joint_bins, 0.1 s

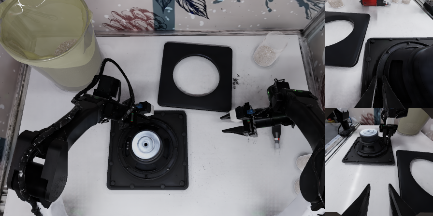R joints -6 118 77 -67 -60 -109, 335 -194 98, -5 88 -48, 100 6 0, 41. L joints -15 122 76 -31 51 70, 367 69 41, -6 -78 -62, -100 5 4, 14. Camera 147 2 848, 31 1 -95, 0 -100 -1

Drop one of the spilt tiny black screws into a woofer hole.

128 128 128 128 128 128 109 129 120 124 130 123 122 35
